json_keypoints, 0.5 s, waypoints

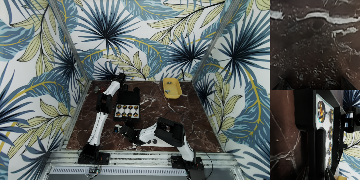R 261 101 33, 86 26 -43, 45 1 90, 25. L 617 188 14, 47 0 -88, 0 -100 0, 74. Camera -145 32 870, 66 2 -75, 4 -100 1
{"right": {"points": [157.7, 69.7, 84.9, 251.2, 101.2, 13.1, 271.1, 101.6, 53.2]}, "left": {"points": [560.5, 188.1, 120.1, 617.3, 141.3, 14.2, 617.4, 235.6, 14.6]}}

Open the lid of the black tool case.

{"right": {"points": [146.9, 65.5, 92.2, 235.3, 96.5, 9.9, 265.4, 97.4, 70.3]}, "left": {"points": [555.9, 188.6, 141.2, 615.9, 133.7, 37.4, 616.2, 243.4, 37.4]}}
